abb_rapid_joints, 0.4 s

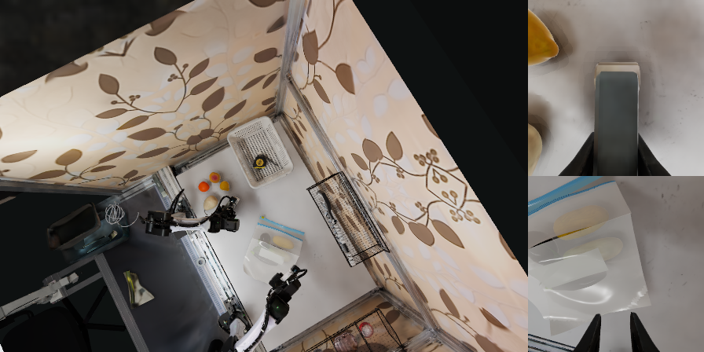R joints 18 94 89 -71 -1 -2, 328 -196 179, 22 9 -97, 35 -94 0, 28. L joints -34 82 42 -42 -22 -65, 237 219 37, 32 23 -92, 53 -85 -3, 33. Camera 421 165 1404, 5 9 -99, 87 -49 0
T_ROB_R: MoveAbsJ [17.8,94.2,89.1,-71.2,-0.6,-2.1], vmax, fine, tool0;
T_ROB_R: g_MoveTo 27.8;
T_ROB_L: MoveAbsJ [-33.9,81.9,41.6,-41.9,-22.2,-65.1], vmax, fine, tool0;
T_ROB_L: g_MoveTo 33.0;

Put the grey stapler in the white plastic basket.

T_ROB_R: g_MoveTo 28.2;
T_ROB_L: MoveAbsJ [-34.1,81.3,41.9,-42.7,-22.2,-65.2], vmax, fine, tool0;
T_ROB_L: g_MoveTo 24.0;
